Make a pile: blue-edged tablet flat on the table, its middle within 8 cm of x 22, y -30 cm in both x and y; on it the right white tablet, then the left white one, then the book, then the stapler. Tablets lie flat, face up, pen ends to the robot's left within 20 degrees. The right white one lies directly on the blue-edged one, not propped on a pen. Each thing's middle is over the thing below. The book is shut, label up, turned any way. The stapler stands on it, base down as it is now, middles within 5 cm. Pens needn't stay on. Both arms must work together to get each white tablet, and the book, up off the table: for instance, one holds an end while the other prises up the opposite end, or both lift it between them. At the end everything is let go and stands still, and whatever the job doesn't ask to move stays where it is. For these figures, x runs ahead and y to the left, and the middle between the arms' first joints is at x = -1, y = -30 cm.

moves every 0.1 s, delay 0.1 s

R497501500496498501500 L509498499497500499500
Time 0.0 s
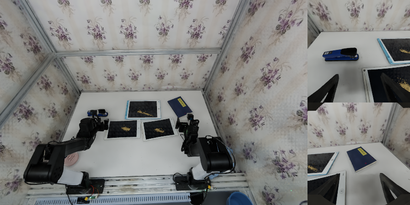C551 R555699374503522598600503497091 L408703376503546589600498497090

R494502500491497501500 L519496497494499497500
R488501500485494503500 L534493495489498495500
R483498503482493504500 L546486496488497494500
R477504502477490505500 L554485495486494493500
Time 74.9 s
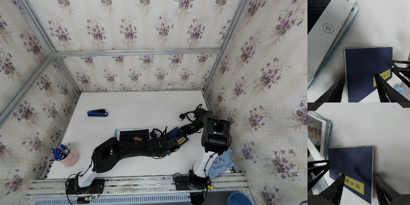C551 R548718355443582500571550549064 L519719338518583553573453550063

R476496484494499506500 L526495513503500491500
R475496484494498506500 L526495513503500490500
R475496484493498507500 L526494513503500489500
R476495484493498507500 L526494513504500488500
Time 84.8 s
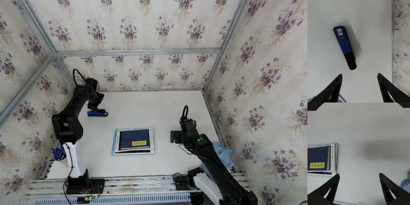C551 R540691338488584553599512505089 L398697403493595530522472593075

R527508495503502488500 L467529488483478509500
R522507496502502490500 L472526485485483508500
R517506498501502492500 L477521480486487508500
R515506499500503493500 L480516480488491507500
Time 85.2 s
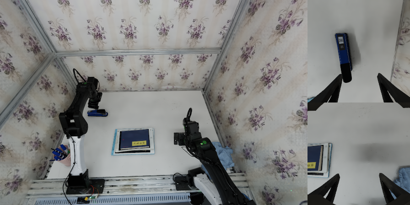C551 R545691337493582556600505506089 L393702407487597523506478597075

R513507499500503494500 L482513482489493507500
R512507498500503495500 L483513483490495507500
R512507498499503495500 L483513484491495507500
R511506499500503496500 L483515485490495507500
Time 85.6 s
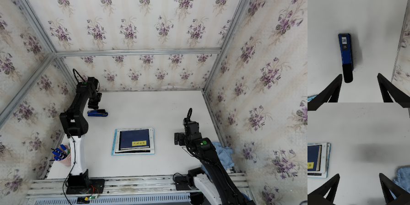C551 R545692337494582556600503506089 L393702406486597520504480598075

R510504499500503496500 L485514486491496506500
R506502500500502498500 L488512488493497505500
R503500501 L493504492496499503500
L497499496
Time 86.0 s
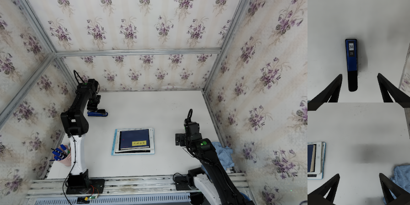C551 R548693337499583556600500503089 L389706403481597512501487599075

L500497498
L501497500
L502497501
L502497501
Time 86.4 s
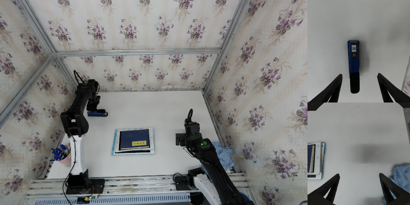C551 R548693337499583556600499503089 L388706402480597511500489599075

L502497501
L502497501
L501497501
L501497501
L502497501
L501497501
L501497501
L501498501
L501498501
L501498501
L501498501
L499504496500501500500
L498510491498502500500
L498516492496502500495
L497517499497502500495
L497517503498501500493
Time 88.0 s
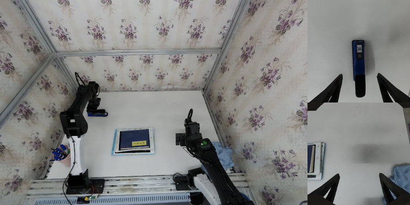C551 R548693337499583556600499503089 L388709399480598508502493600072

L497518502
L497521500496500500490
L497524499495500500491
L497528499494500500495
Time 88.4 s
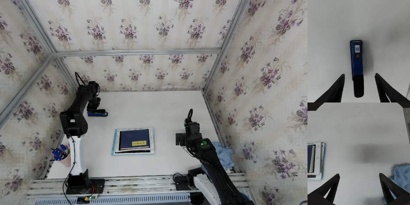C551 R548693337499583556600499503089 L388709400480598509503491600062

L497530499493500500500
L497527499494500500500
L497524499494500500495
L497522498494500500495
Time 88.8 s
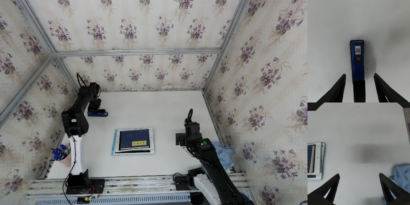C551 R548693337499583556600499503089 L388713400480598506503494600059

L497520498495500500490
L497520497494500500490
L497518496495500500490
L497518496495499500490
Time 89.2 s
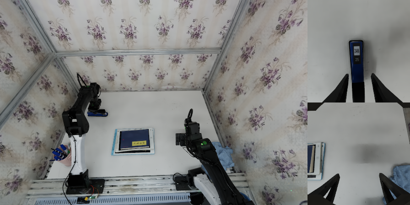C551 R548693337499583556600499503089 L388714400480598506503495600047

L498517496495499500490
L498518496495499500490
L498515496495499500490
L498509497497499500490
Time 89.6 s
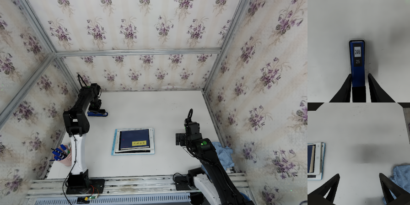C551 R548693337499583556600499503089 L388716400480598504503497600033

L498502499499500500490
L499497500501500500490
L499497500501500500495
L499497500501500500495
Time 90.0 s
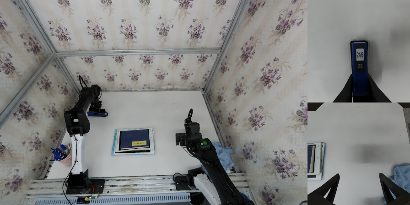C551 R548693337499583556600499503089 L388719399480598501503500600025

L499497500501500500495
L499497500501500501505
L499497500
L499497500
L499498500
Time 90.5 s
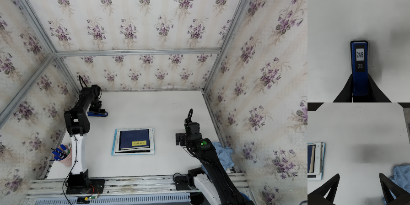C551 R548693337499583556600499503089 L388719399480598501503500600025

L499498500
L499498500
L499498500
L499498500
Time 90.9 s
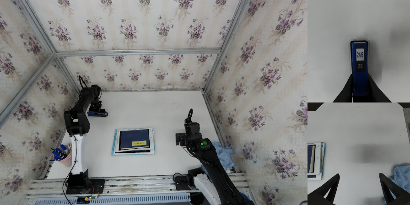C551 R548693337499583556600499503089 L388719399480598501503499600025

L499498500
L499498500
L499498500
L499498500
L499498500
L499498500
hold
L499498500
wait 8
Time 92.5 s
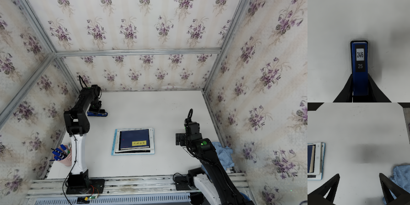C551 R548693337499583556600499503089 L387719399479598501503499600025

hold
L501490501501500499500
L501482501503500499500
L509476496503501499500
L516470494504503499500
L527469487503505499500
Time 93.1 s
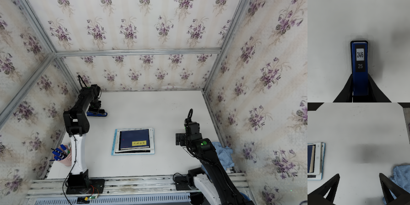C551 R548693337499583556600499503089 L387716398479598501503500600025

L536472482502506499500
L549478476501508498500
L557483473501509498500
L561485470502509498500
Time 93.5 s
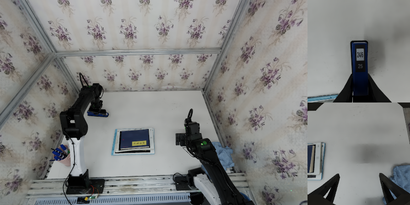C551 R548693337499583556600499503089 L396707390478598502509500600025

L561486471503509498500
L562489471503509498500
L562491471503508498500
L561495469502508498500
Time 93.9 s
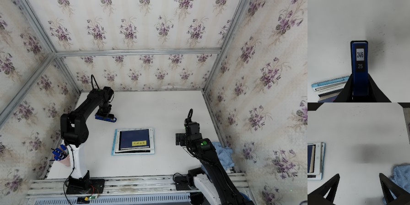C551 R548693337499583556600499503089 L415702378478598504522501598025

L561497468502507498500
L560499467502507498500
L561500466501507498500
L561501465501507498500
